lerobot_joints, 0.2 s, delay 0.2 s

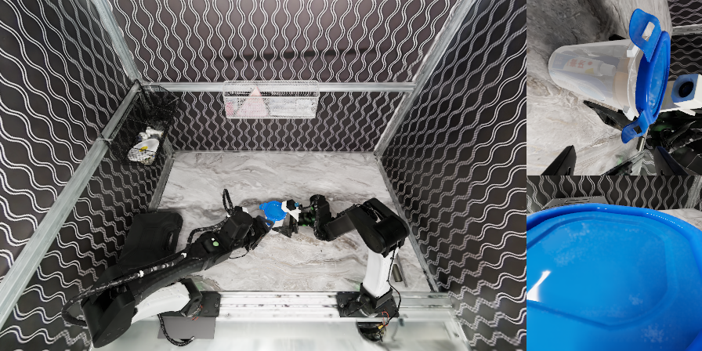R joints 28 112 38 51 -52 -17, 299 2 76, 13 96 -23, 99 -15 -4, 91. L joints -48 63 33 -5 3 -82, 220 46 146, 51 -64 -58, 27 -52 81, 64. Camera -126 58 886, 63 0 -78, 0 -100 0
{"right_j1.pos": 27.6, "right_j2.pos": 111.8, "right_j3.pos": 38.0, "right_j4.pos": 51.0, "right_j5.pos": -52.0, "right_j6.pos": -16.7, "right_grip.pos": 98, "left_j1.pos": -48.3, "left_j2.pos": 62.6, "left_j3.pos": 32.8, "left_j4.pos": -5.2, "left_j5.pos": 2.8, "left_j6.pos": -82.0, "left_grip.pos": 69}

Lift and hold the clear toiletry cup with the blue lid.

{"right_j1.pos": 23.3, "right_j2.pos": 108.7, "right_j3.pos": 34.7, "right_j4.pos": 49.5, "right_j5.pos": -59.0, "right_j6.pos": -21.8, "right_grip.pos": 99, "left_j1.pos": -50.1, "left_j2.pos": 61.4, "left_j3.pos": 14.6, "left_j4.pos": 32.8, "left_j5.pos": -1.9, "left_j6.pos": -39.1, "left_grip.pos": 82}
